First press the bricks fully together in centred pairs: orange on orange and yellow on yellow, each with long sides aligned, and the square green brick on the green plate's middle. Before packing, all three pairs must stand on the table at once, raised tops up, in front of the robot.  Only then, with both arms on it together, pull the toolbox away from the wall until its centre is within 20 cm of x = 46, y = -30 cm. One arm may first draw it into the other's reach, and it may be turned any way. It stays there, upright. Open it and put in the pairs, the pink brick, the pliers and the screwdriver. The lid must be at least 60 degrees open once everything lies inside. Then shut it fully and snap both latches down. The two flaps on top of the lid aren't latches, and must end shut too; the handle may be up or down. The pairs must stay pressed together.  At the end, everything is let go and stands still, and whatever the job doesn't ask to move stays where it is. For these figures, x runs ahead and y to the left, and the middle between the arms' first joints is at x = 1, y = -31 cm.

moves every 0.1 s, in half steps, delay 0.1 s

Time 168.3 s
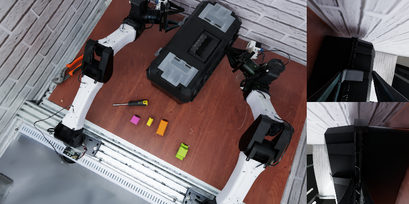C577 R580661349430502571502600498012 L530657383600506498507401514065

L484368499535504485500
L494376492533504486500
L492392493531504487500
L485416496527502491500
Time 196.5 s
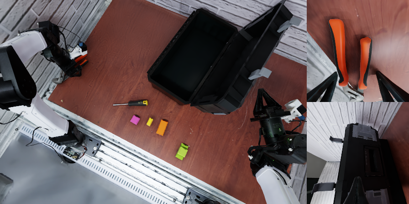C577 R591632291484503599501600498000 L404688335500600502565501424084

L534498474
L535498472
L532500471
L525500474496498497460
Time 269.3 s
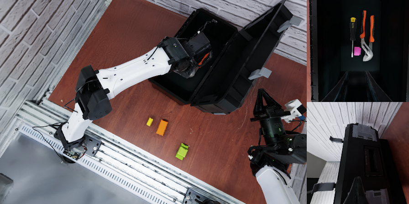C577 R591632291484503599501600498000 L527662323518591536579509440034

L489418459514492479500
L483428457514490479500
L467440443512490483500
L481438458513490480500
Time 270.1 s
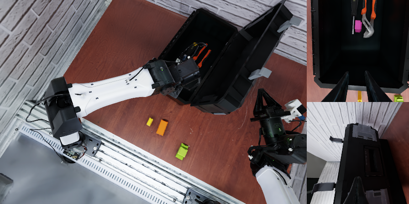C577 R591632291484503599501600498000 L515660304515592536581509442034

L482450455511490481500
L471464445505490487500
L462472436505488488500
L475462454506488486500
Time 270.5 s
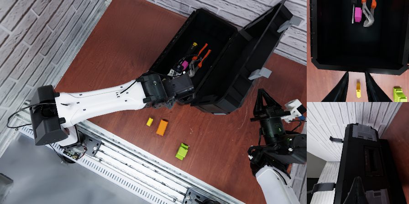C577 R591632291484503599501600498000 L510661294514592536582509444034

L473462455506488486500
L468468453506486486500
L457478441505486488500
L471474454505490487500
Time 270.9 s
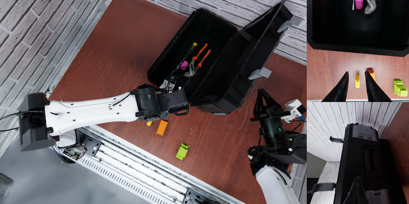C577 R591632291484503599501600498000 L504662285512593535584509446034

L472478456505488487500
L471484459505486487500
L465488452505488487500
L473486455505490487500
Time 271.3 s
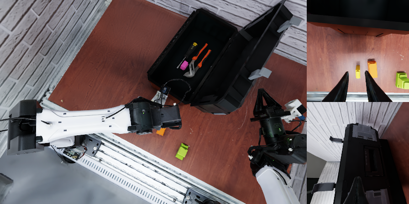C577 R591632291484503599501600498000 L498665276510594534585510448034

L484488472505490484500
L492490488505488484500
L497494495505490484500
L504490496507492483500
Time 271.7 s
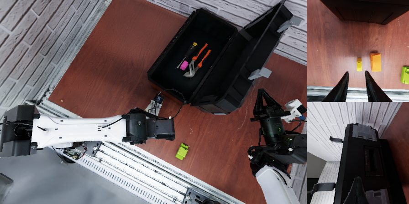C577 R591632291484503599501600498000 L493669271508594533586511450034

L510486497507494483500
L510484497507496483500
L511484499507496483500
L508486498507496483500
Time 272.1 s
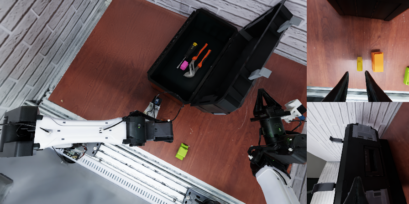C577 R591632291484503599501600498000 L493672270508594533586510451034

L508486498507496483500
L512480501507496483500
L513474505507496483500
L516470505507496483500
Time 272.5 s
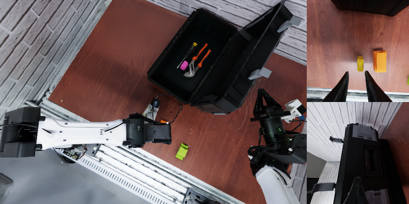C577 R591632291484503599501600498000 L492674269508594532587510451034

L514470506507498483500
L512470507508498485500
L512470505508498485500
L511474504507498488500
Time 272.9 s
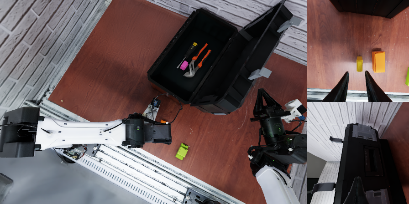C577 R591632291484503599501600498000 L493672269510594534587508451034

L506482504505498491500
L504494503
hold
hold
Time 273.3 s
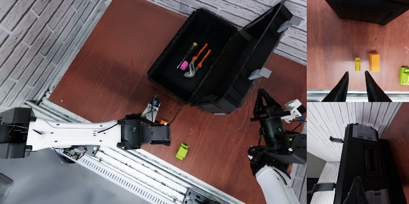C577 R591632291484503599501600498000 L494670270514592536588505452034

hold
hold
L502530504
L504560509500502500500
L505564511
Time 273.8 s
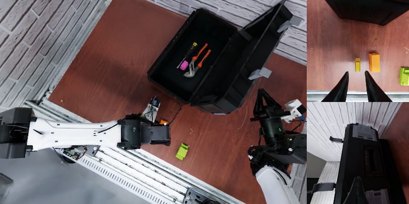C577 R591632291484503599501600498000 L493672270515592536588505452034

L512564510
L517556512
L515550513
L512548512
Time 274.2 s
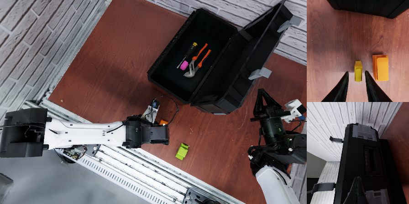C577 R591632291484503599501600498000 L494681271514592536588505452034

L511532508
L510520506
L505512506498504501465
L501512506497504504465
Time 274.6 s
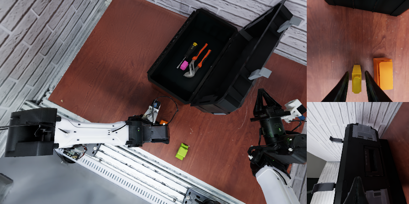C577 R591632291484503599501600498000 L495684271516592536587504452015

L498512505498502505485
L496512502498502505486
L497512499498502505486
L497496499
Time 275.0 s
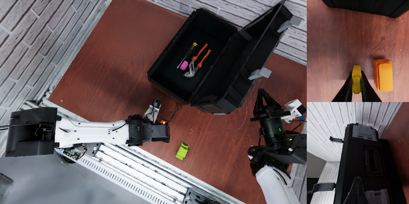C577 R591632291484503599501600498000 L495684272516592537587504451015

L497482499
L497458499
L500436500
L502428499
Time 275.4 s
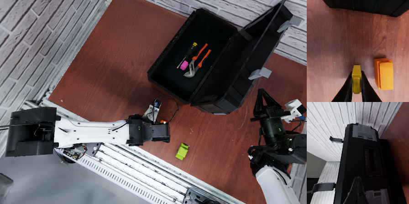C577 R591632291484503599501600498000 L495682272514592536587507451015

L501426497
L496446497
L495464498
L494478496
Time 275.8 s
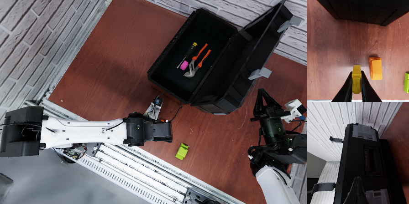C577 R591632291484503599501600498000 L496675272514592537587506451015

L499478498
L504478498
L505478497
L505478497497500495490
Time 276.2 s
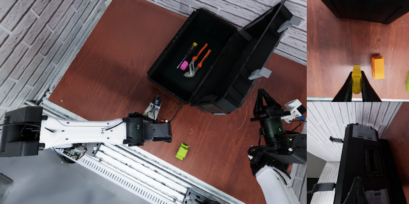C577 R591632291484503599501600498000 L495674272513592536587507451015

L505484497
L502492499
hold
hold
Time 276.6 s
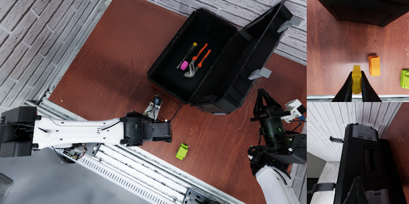C577 R591632291484503599501600498000 L495672272515592535587505450015

hold
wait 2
L504476504
L507450510
L525422537502504499490
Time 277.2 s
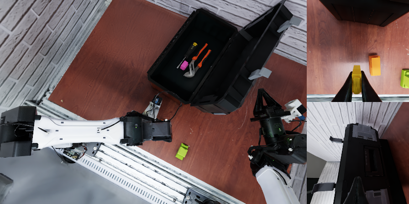C577 R591632291484503599501600498000 L496669272514593535587505451015

L535408561502506499490
L534424573504508503490
L529452568504510507490
L525482559502514513490
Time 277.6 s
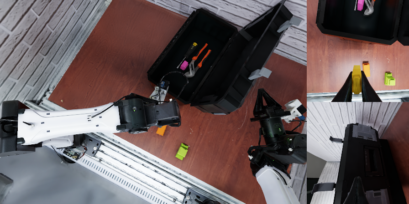C577 R591632291484503599501600498000 L504652284521590538587500451015

L515506535499512516490
L522502540499512512490
L532496547499512507490
L543492564500510504490
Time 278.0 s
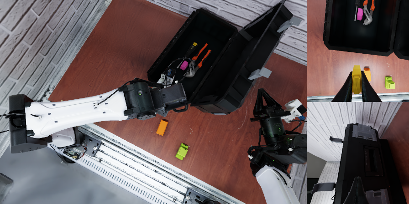C577 R591632291484503599501600498000 L507650292519591537585503448015

L532500547500508504490
L533508544499510507490
L536514547499512507490
L548514565498512505490
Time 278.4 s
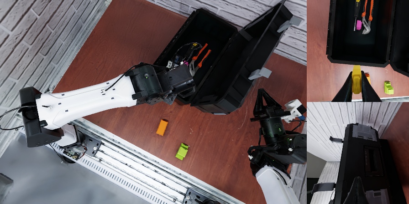C577 R591632291484503599501600498000 L513647301520591537584504446015

L534516550500510504490
L535520548498510505490
L542522548498512505490
L556522564497512504490
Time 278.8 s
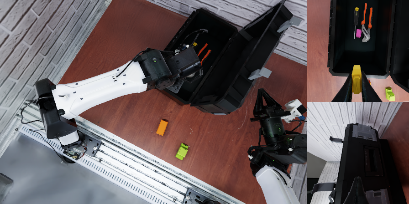C577 R591632291484503599501600498000 L519646310521590537582504443015

L538526550498508505490
L532538547496508506490
L536546545496508506490
L549550558497510504490
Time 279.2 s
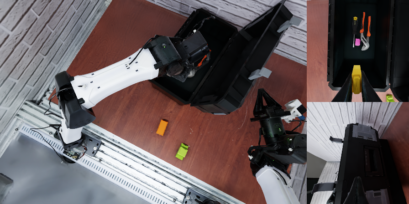C577 R591632291484503599501600498000 L525648320522590537581504441015

L540576554496508506490
L528596539495506507490
L524606526495506507490
L527610518495506503490
